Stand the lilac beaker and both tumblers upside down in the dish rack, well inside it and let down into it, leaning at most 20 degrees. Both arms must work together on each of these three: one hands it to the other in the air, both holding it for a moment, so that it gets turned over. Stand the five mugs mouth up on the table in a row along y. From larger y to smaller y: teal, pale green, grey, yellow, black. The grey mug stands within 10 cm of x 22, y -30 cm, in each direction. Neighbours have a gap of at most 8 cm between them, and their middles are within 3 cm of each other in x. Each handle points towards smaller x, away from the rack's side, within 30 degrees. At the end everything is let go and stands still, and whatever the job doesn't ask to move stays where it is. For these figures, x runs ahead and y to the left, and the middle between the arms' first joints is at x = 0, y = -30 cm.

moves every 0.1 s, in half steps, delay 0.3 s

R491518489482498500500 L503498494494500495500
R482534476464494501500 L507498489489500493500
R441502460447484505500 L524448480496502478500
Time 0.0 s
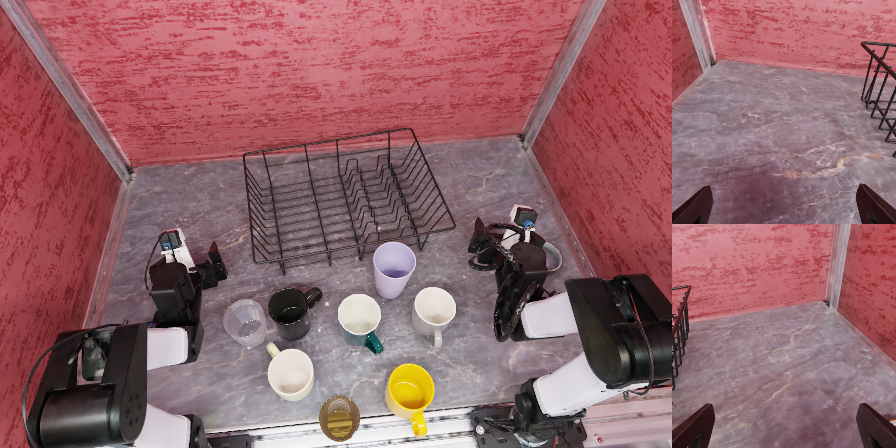C555 R588686376512519597599504487095 L417687363482534592598495521095

R400466452437472508500 L540398478503504464500
R363450445427466509489 L569368466513510443500
R354472430409464506489 L590372456513514427500
R350516410390466494472 L606410440504520412500
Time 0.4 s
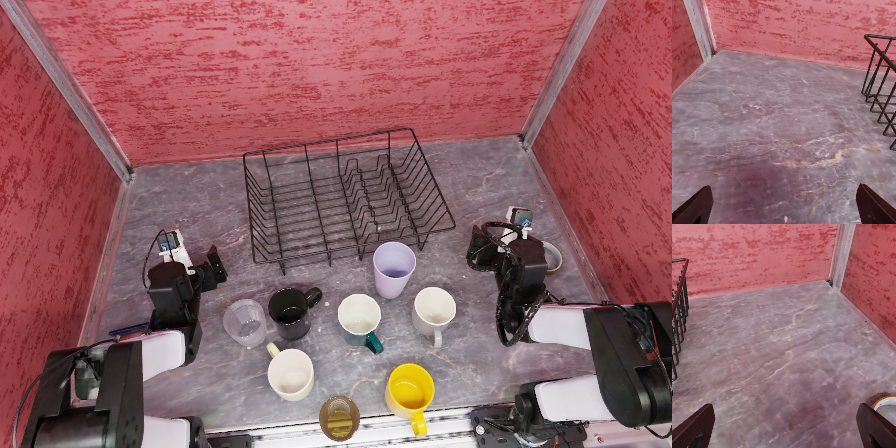C555 R584685372508532594600502491095 L418684361483537591597490522095

R353528398385468487478 L613434434497524405500
R359526392388472475469 L615446432491524401500
R372522392393476468480 L617444435489526399500
R387520397403480463483 L615446434483526398500
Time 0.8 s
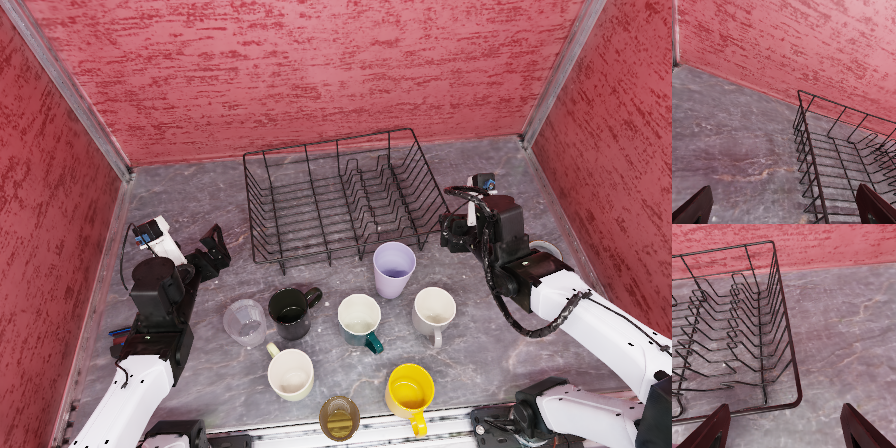C555 R557670369486558580599506513068 L431660354501526597589456511095

R398512404415482460493 L611446434481526398500
R423516422435488466500 L609448434475526399500
R440520438450492471500 L607448434473528403500
R481528450466498477500 L596450441472526413500
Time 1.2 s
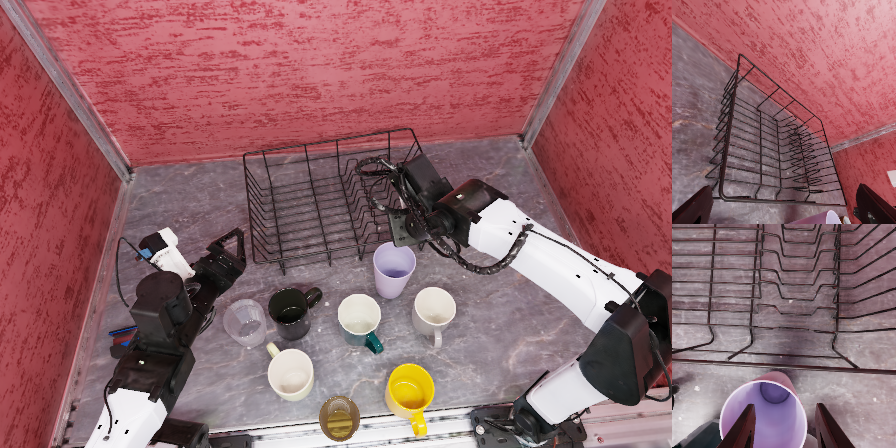C555 R527669360485591539595503530037 L452650343530521593555416501095

R504528460475502484500 L585452446473524423500
R517516467485502489500 L560462461479518444500
R514508475489502493500 L541468472486512460500
R512506479491502493500 L517468486494504475500
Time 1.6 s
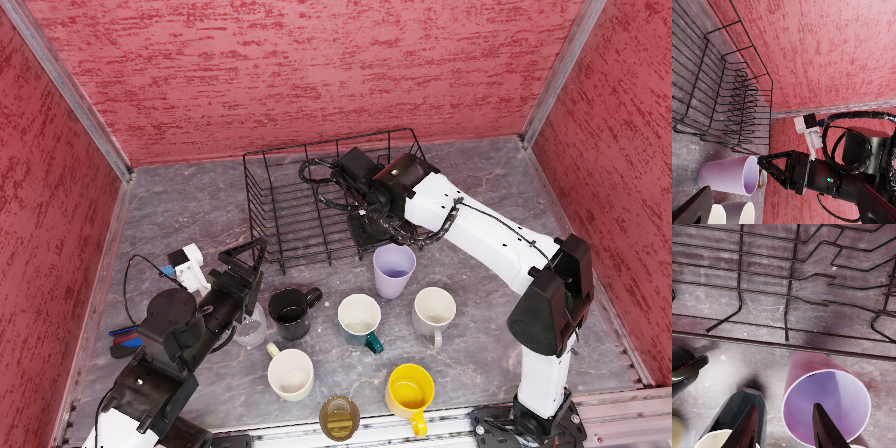C555 R517671356492597523594499535037 L467645333550515585519402506095

R512506479491502493500 L509470491499502484500
R512506481493502493500 L500470498503500490500
R512506481493502493500 L498470498507500493500
R509506485492502495500 L500470498507500495500
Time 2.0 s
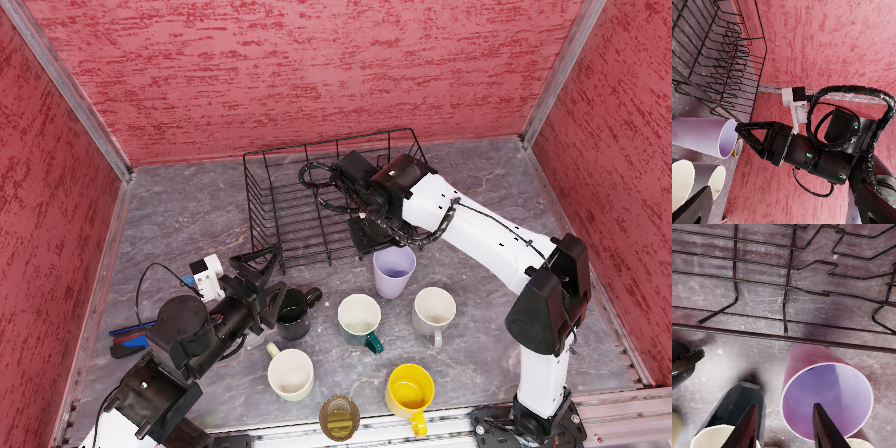C555 R518672354493598521594499535037 L474644329559514580502401516095

R507504489494500495500 L500470498507500495500
R503504492 L500472498507500495500
R500502496 L500482498504500496500
L500490500
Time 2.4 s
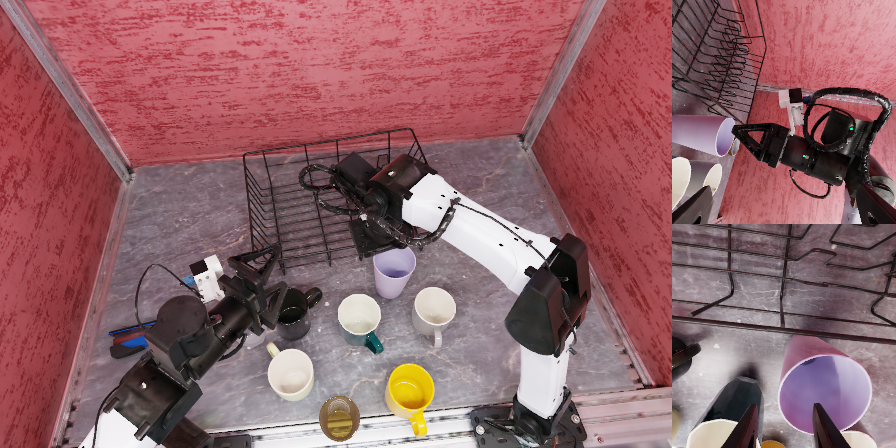C555 R519672353495598519594498534037 L474644329559513580500401516095

L500494500
L500496500
hold
hold
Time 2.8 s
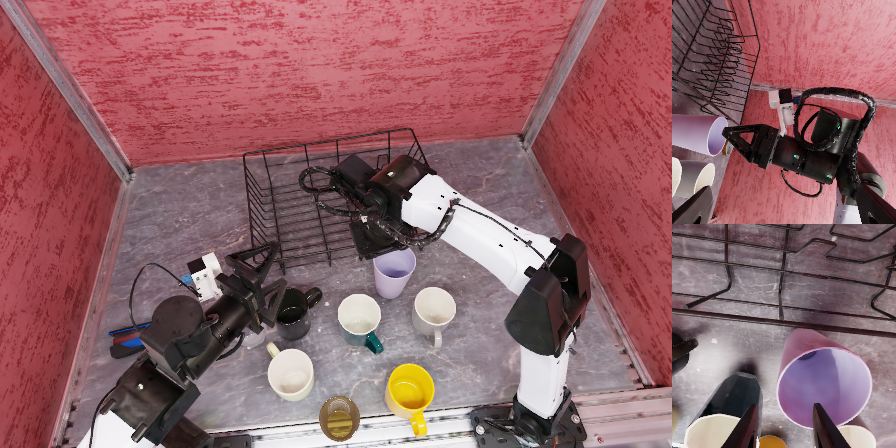C555 R519672352497598517594497534037 L474641329559511580499401514095

hold
hold
hold
hold
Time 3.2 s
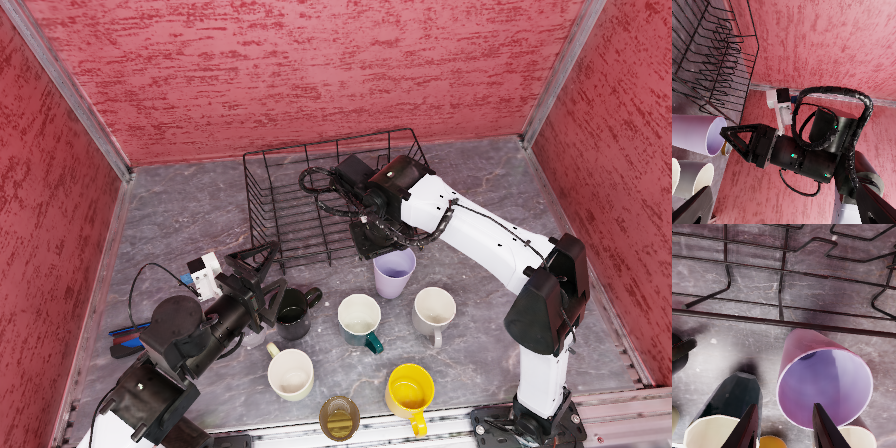C555 R519672352497598517594497534037 L474641329559510580499401514095

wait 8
R496506504502500502500 L509494511502498498500
R494514503504500504500 L516486522506498497500
R496538496 L540494544
R503562486 L555500559502498498500
R505568484 L549500553502498500500
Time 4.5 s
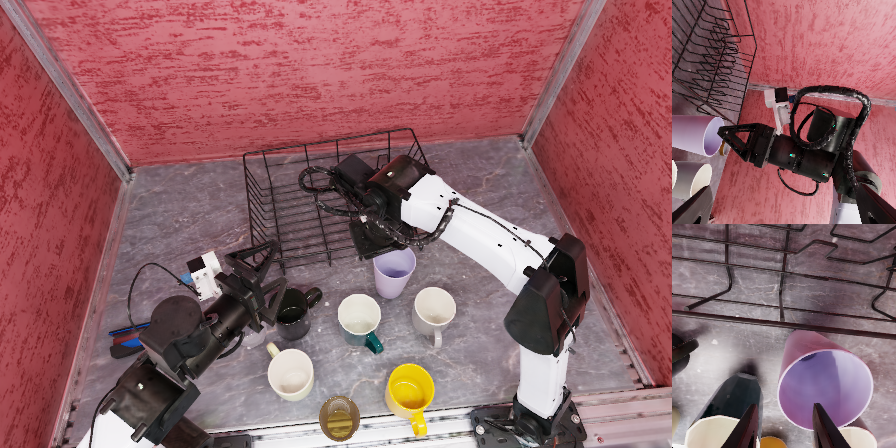C555 R518672353495598518594498534037 L475640330559509580498401513095

R501554492505500507500 L533492537502496498500
R496538500507500509500 L512480517506496497500
R498530500507500507500 L503472508509496495500
R498516498505500507491 L501482506504496496500
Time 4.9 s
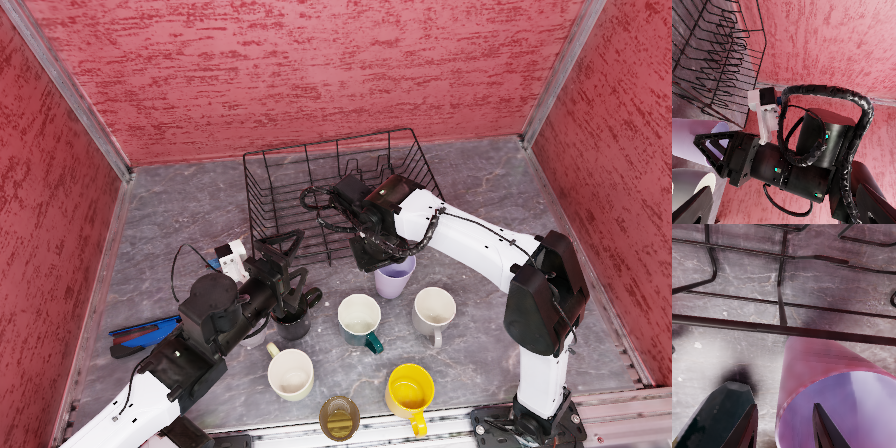C555 R520686350499599515594496535037 L483646338560515579502402518095

R500506496504500504491 L499490506
R503496494504500504467 L500494504
R505494492502500502472 L502496504
R507494491502500502490 L502498504
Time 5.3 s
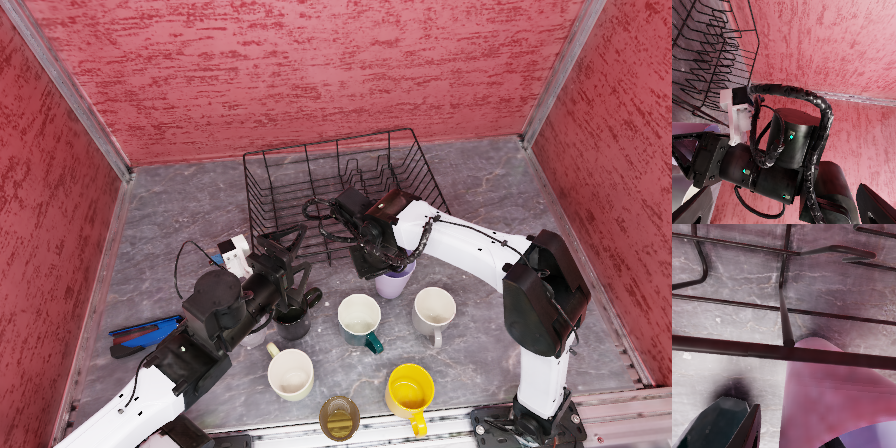C555 R519691351497599517594497535029 L483643338560511579500401514095

R509494491500502500495
R509494491500502500495
R507494491500502500495
R507494493
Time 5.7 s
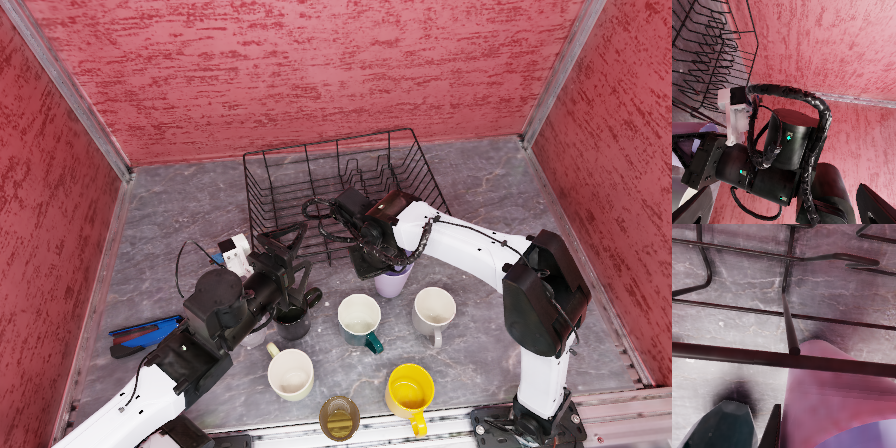C555 R519691351496598517594497535007 L484643339559511580499401514095

R505494494
R502494498
R502496496
R507484489498500498495
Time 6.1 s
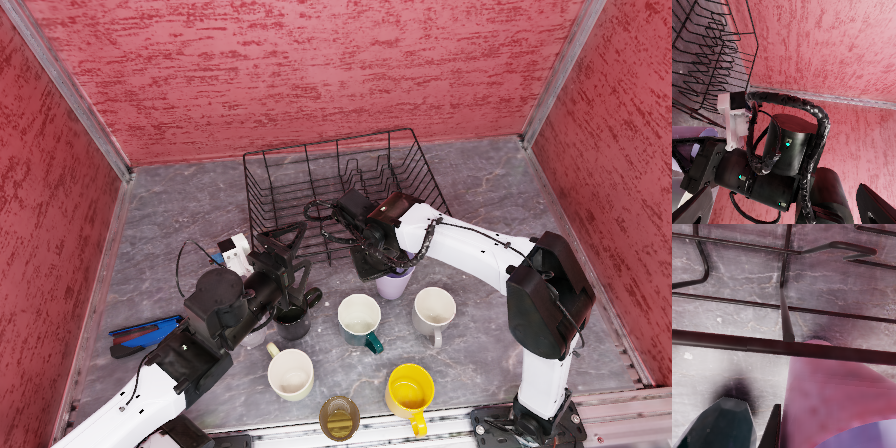C555 R520691350496598517594498534007 L484643339559511580499401514095

R512470481496500496495
R510426477496502500495
R504384478495504506495
R484344495499516532495
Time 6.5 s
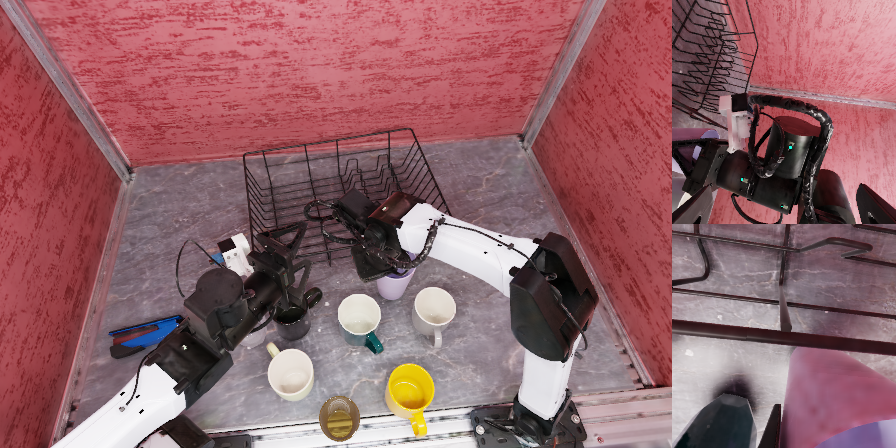C555 R520690349497598517594497534007 L484643339559511580499401514095

R476328504501528556495
R482350504497536574495
R487372511492542586495
R481394514489538595495
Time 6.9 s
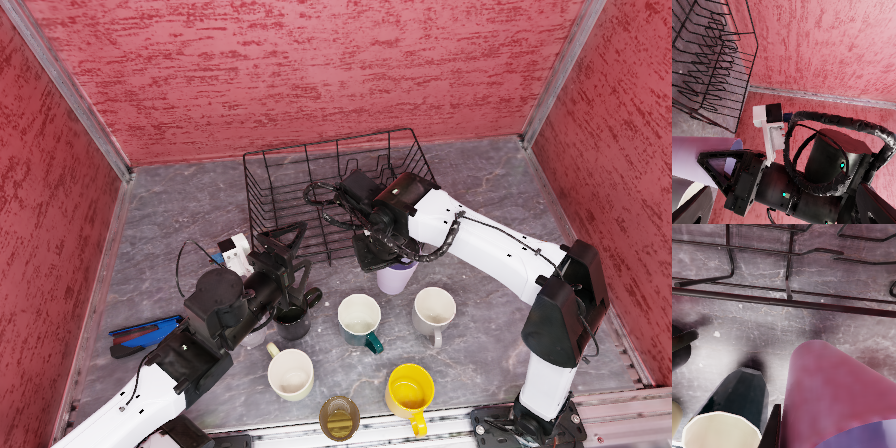C555 R518673347489598517595505531007 L484643339559511580499401514095

R468410519490532604495
R460414522492522610495
R453406528495514614495
R453392530503500619495
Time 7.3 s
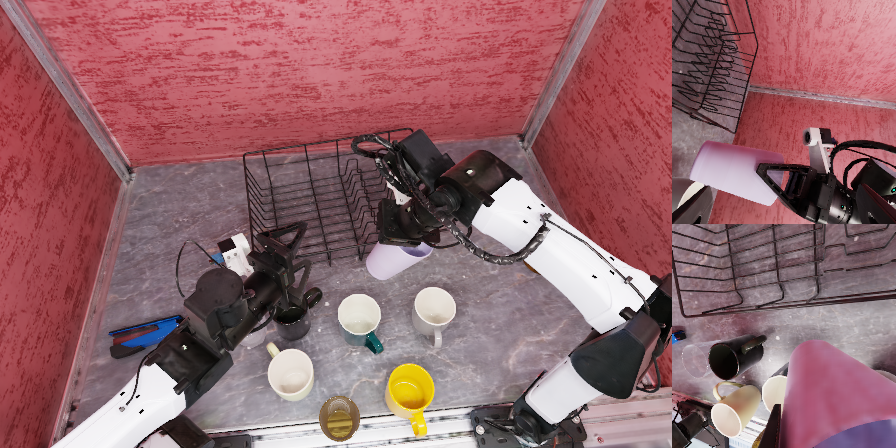C555 R520653346452585522588548506007 L484643339559511580499401514095

R455380530509490623495
R462380525515474620495
R470378517521460614495
R477398514526460591495
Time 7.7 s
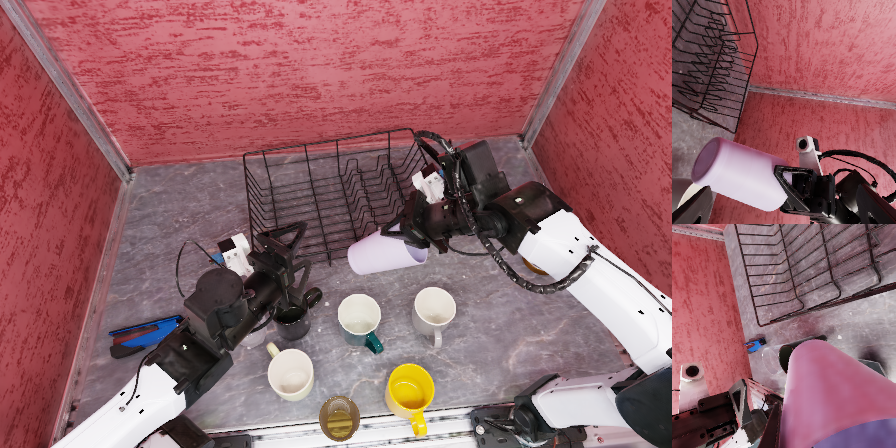C555 R518648347420554525554584490007 L484643339559511580499401514095

R485422511526462571495
R491442507524468546495
R494456503521478528495
R496454500522486518495
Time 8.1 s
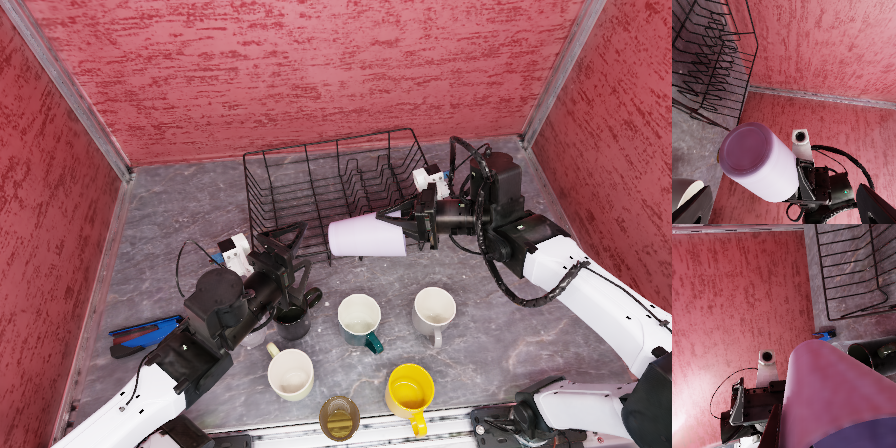C555 R514641350403515518514599492007 L484643339559511580499401514095

R498464500521490512495
R500478504517494508495
R501484508516496505495
R501488510514498505495
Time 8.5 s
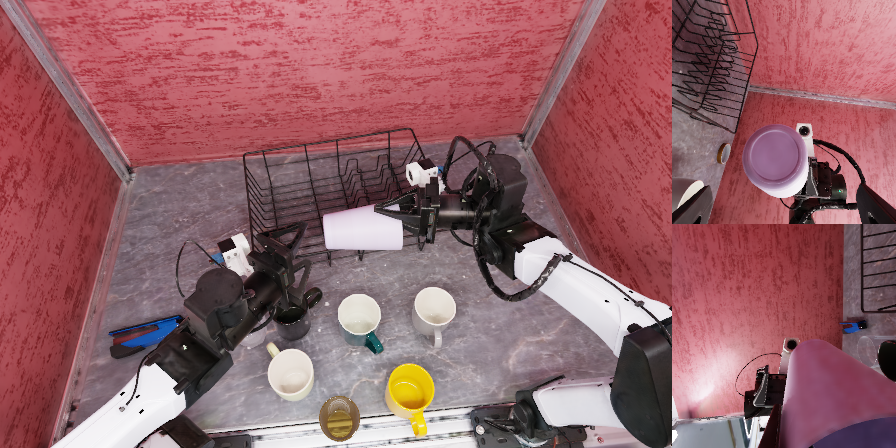C555 R513638350401505512505600495007 L484643339559511580499401514095

R499492510510500503495
R499492506508500503495
R500492504
R500494504
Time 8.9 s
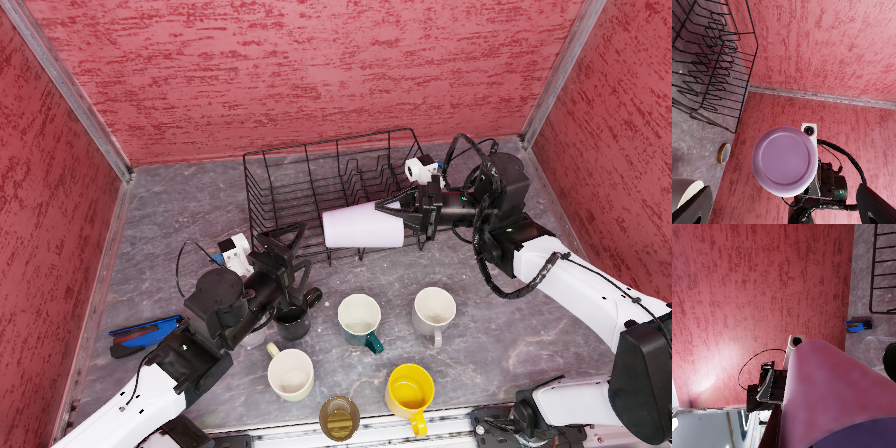C555 R514637350400502509502600500007 L484643339559511580499401514095

hold
hold
hold
hold
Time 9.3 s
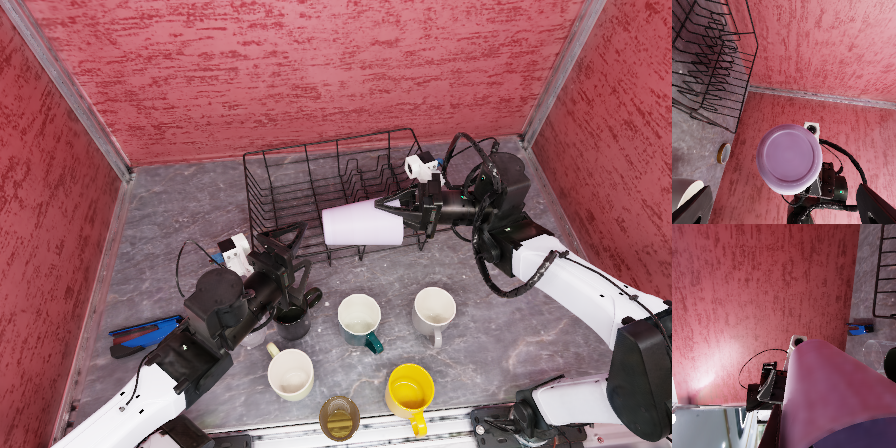C555 R513636351400501509501600502007 L484643339559511580499401514095

L504496502502498500500
L509494507
L526492519
L539490532504496498500
L546494542504494498500
L545496550504494498500
L535496552504494498500
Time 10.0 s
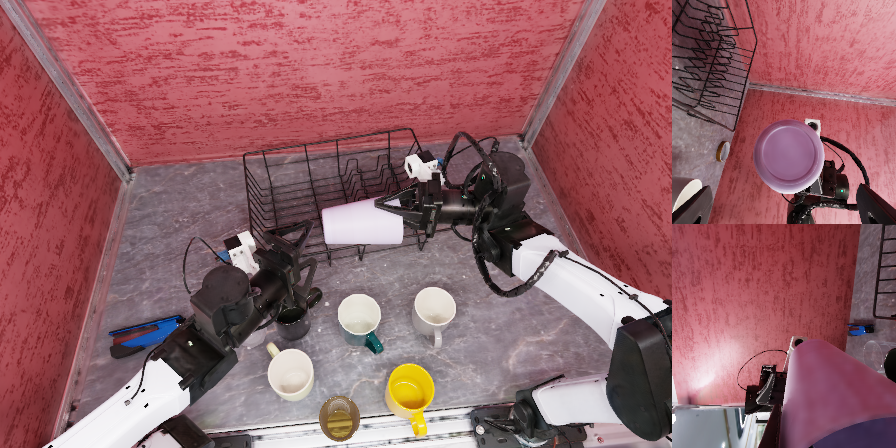C555 R513636351400501509501600503007 L487642340560511579500401514095

L532494547504494498500
L519492532502494498500
L508494519502494498500
L499494510502494498460
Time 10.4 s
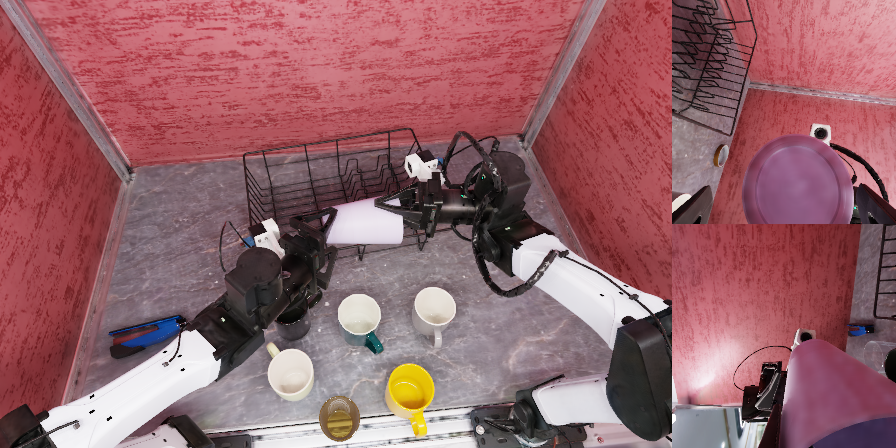C555 R513635351400501509501600503007 L496644347560512579501401515095

L495498506502494498460
L495502506500496500460
L493502505500496500466
L493502505500496500466
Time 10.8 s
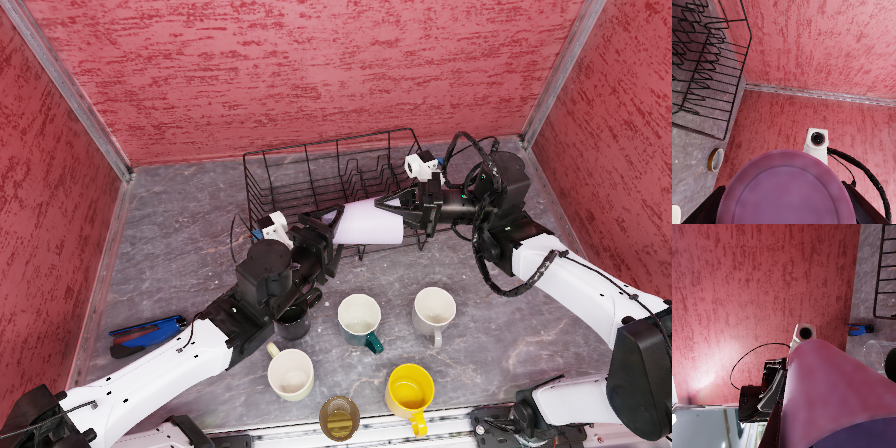C555 R513636351400501509501600502007 L498643350560511580500401514072

L495504506500496500466
L496502504
L494502503
L494502503
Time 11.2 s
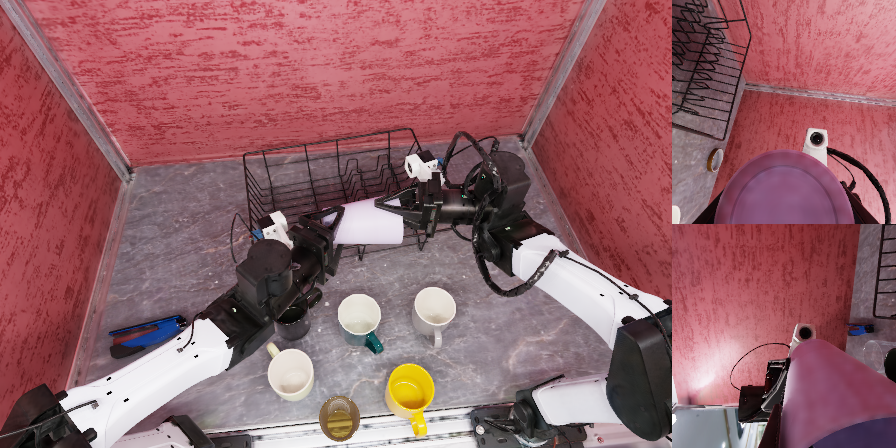C555 R513636351400501509501600502007 L498643350560511580500401514067

L494502503
L494502503
L496502504
L496502504
L496502504
L496502504
L496502502
hold
R500500500500500500527 L498500500
R500500500500500500527 L500500500
R506500499500498500519
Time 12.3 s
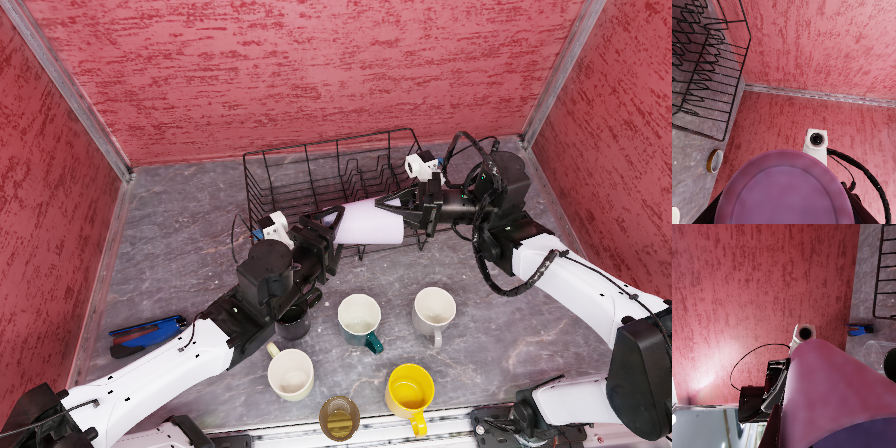C555 R514636351400501509501600503007 L498643350559511580500401513067

R513502495 L509500495500508500490
R543510496496498498500 L505502490500510502490
R571518497492498495500 L499504490501512506490
R564540460476500480500 L483510512506510527490
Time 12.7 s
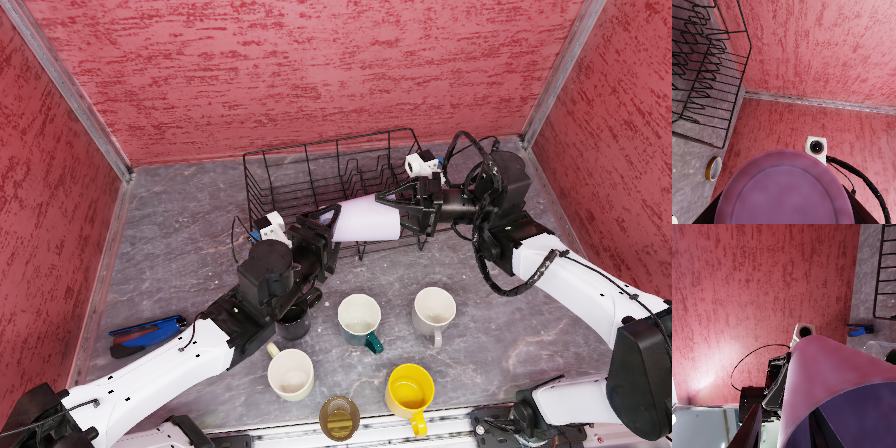C555 R514635351400501509501600503032 L497643351556511582499401513067

R538560417459500466500 L467516533511508549490
R495570363455494444500 L464518567515508576490
R471576339455492423500 L472512590519512592490
R463588334467488404500 L476514604519518602490
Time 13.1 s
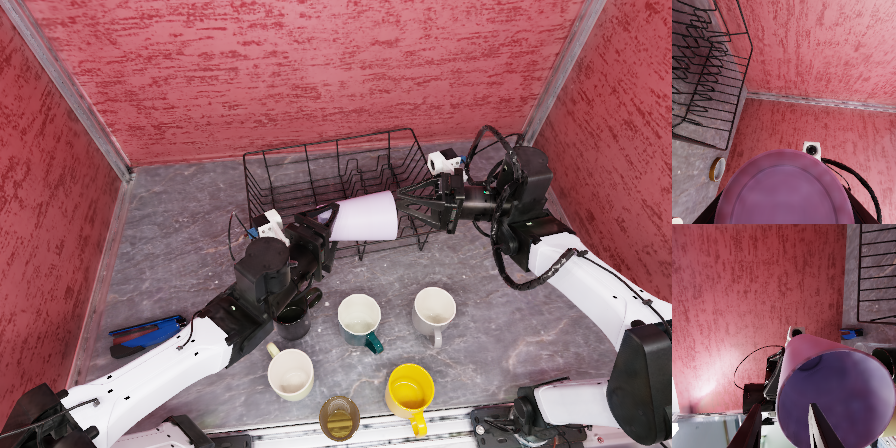C555 R523637352401506514506600497032 L495644353555513582504401513067

R471604337476486391500 L472526602516522608490
R488614354493484385500 L470536602512528612490
R500618373507482384500 L468540601507532613490
R506620392523476388500 L468546603502536613490
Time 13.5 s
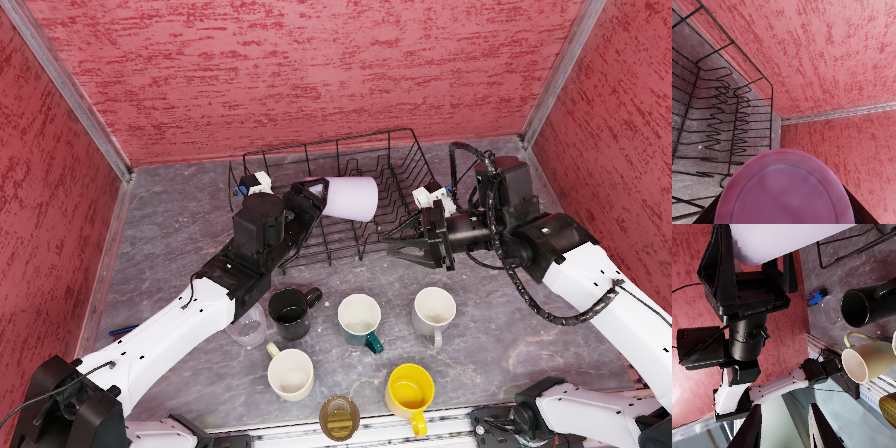C555 R515640329407537503536592487032 L488645370546527585543410505067

R509612404534472393500 L466552601498540612490
R510608417547466402500 L466566601494544608490
R507602424555462411500 L464576601492546606490
R504614434557462425500 L470592590492542588490
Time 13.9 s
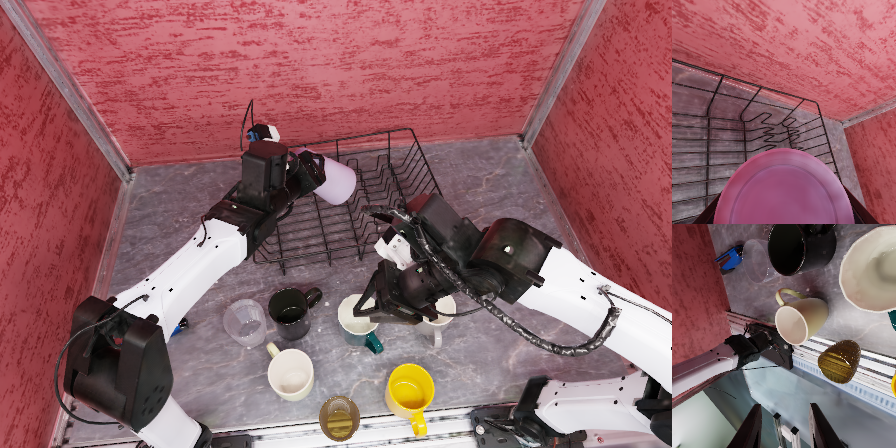C555 R508651306437577492577563502032 L482648391535544583582443496067

R499620442556462435500 L472602580493536572490
R505620464545472452500 L482606543492526547490
R512618481534482463500 L490600519493518529490
R524592502522492476500 L496576502497512516490
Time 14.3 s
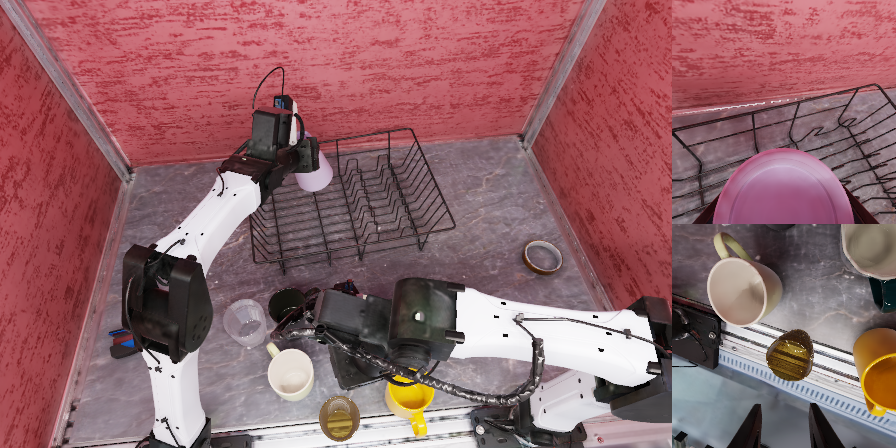C555 R503666289473596501590525536032 L477658411525558577597485480067

R529570511514498481500 L498560498499508508490
R527544513509500487500 L500548502501506506490
R525530508507500487500 L500544502500506504490
R528526507507500487500 L500538502
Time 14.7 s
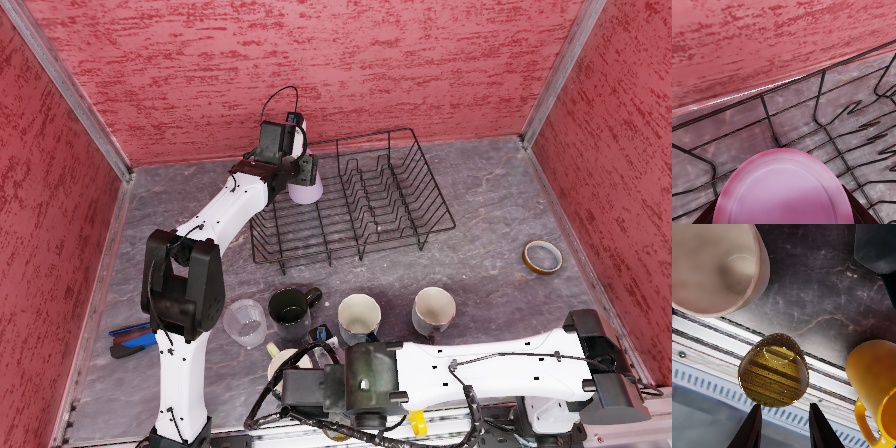C555 R502682285487598513587505549032 L475675414521565573596499473067

R531524507505500484500 L500534500
R532524505505500484500 L498528498
R534524505505500484500 L498524498
R530522503503500484500 L498522496
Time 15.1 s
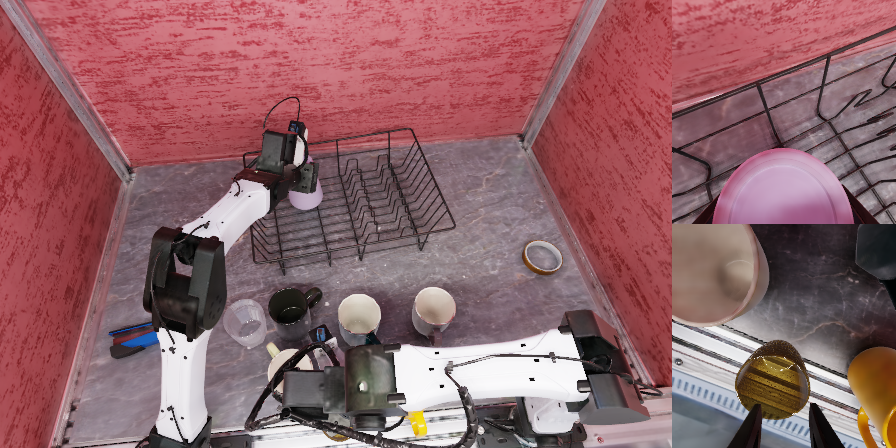C555 R502683285485598514587506549032 L475679415521565573596500472067

R524514502503500488500 L498522496
R514508499501500492500 L499522494496502502490
R510502499 L497522494494502501490
R504500500 L497522494494502503490
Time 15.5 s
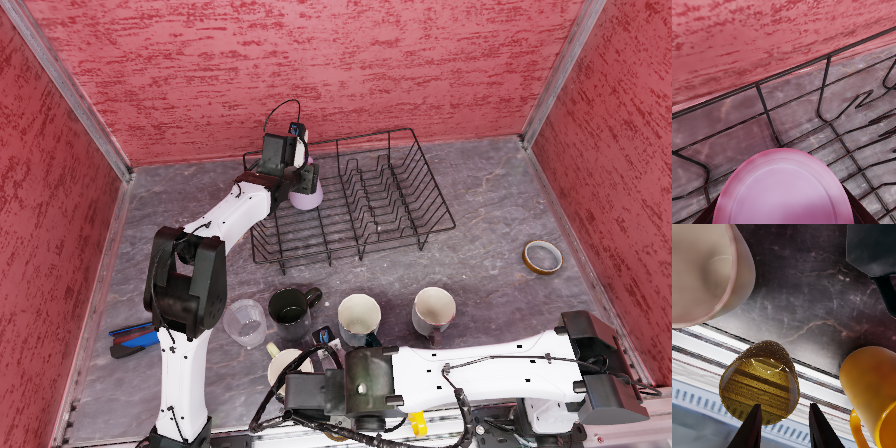C555 R504685286490598516587501549032 L475680415522564574596500472067

L497522494494502503490
L497522494494502503490
L497522494494502501490
L497522494494502501490
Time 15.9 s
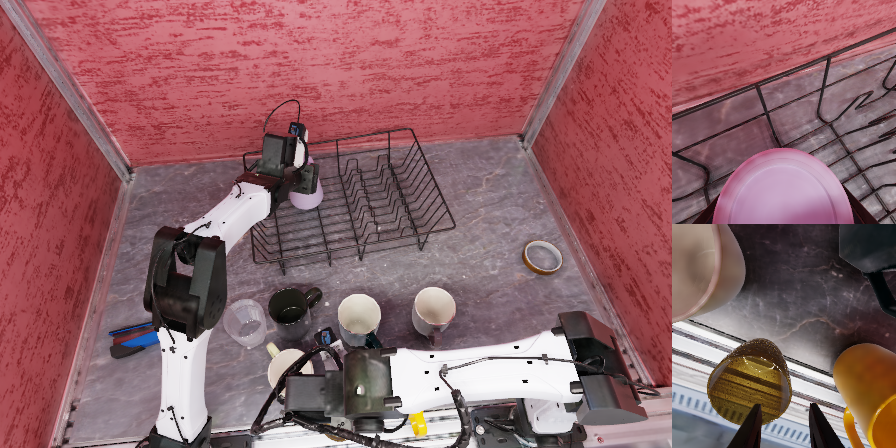C555 R506686286492598516587499549032 L475680415522564574596500472067

L499522494494502501490
L499520492494502501490
L499520494494500501490
L497520494494500501490
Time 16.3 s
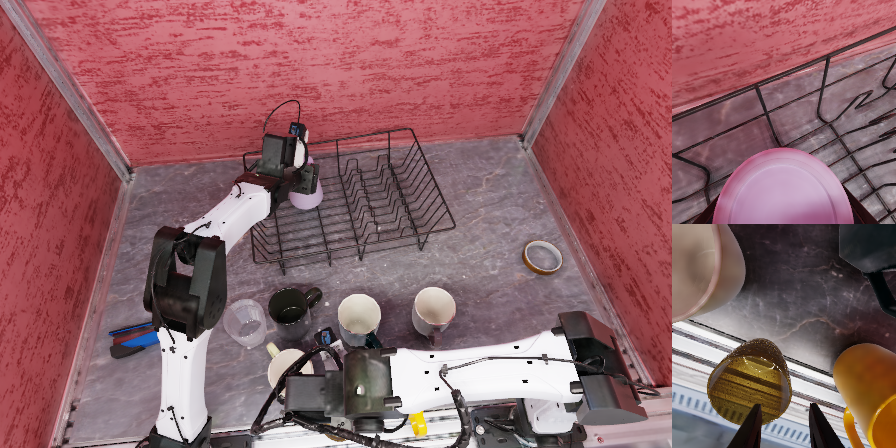C555 R506686286492598516587499549032 L475680415522564574596501471067

R496508500500498502500 L498508496496500500520
R490516497500496504500 L500498500500500500520
R492540495500494504500 L500498500500500500518
R493558493499494506500 L504476502
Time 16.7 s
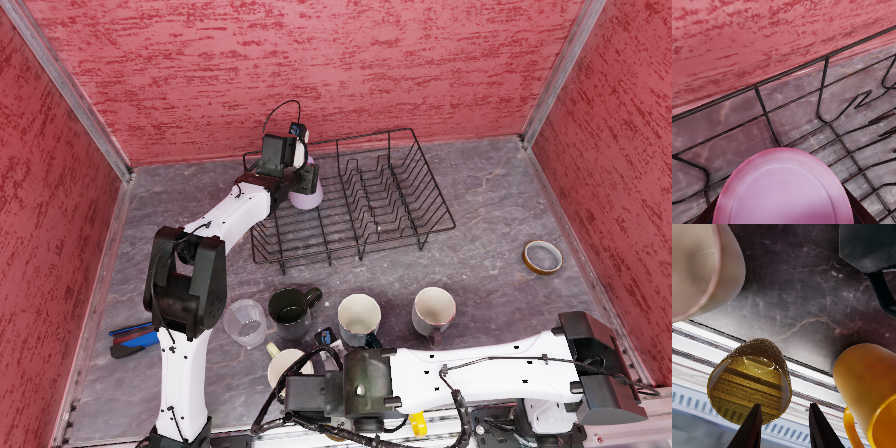C555 R506686286492598516587499549032 L475680415522563574596501471068

R491568493500494504500 L508434501508500499500
R485568493499496506500 L506406497508500499500
R480556494499496508500 L506372497512500497500
R486548495499496506500 L508330501518500496500
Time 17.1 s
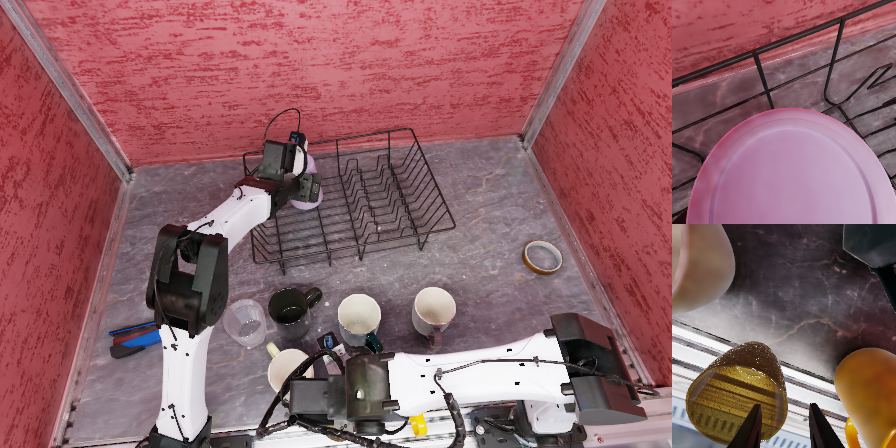C555 R507692286493598516586497550032 L474687414521569570596501471086

R486526495499496506478 L510324505525500494500
R486512495499496506478 L509328507527502492500
R486502495499498506479 L510354505527500492500
R492502495500498504490 L510378505525500494500
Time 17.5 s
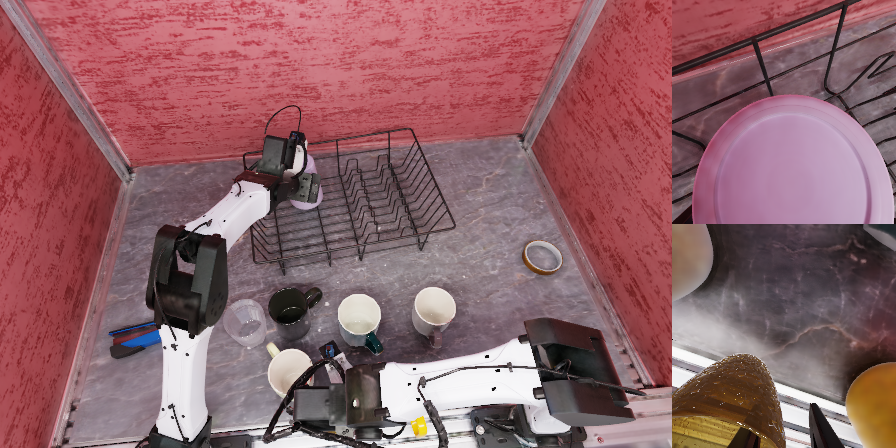C555 R508702286494598516586496551027 L473685412519573566596500471086

R494502495500498504493 L510390505523500494500
R494502495500498504493 L509390507523500494500
R494502495500498504493 L509390507523500494500
R494502495 L509388509525500494500
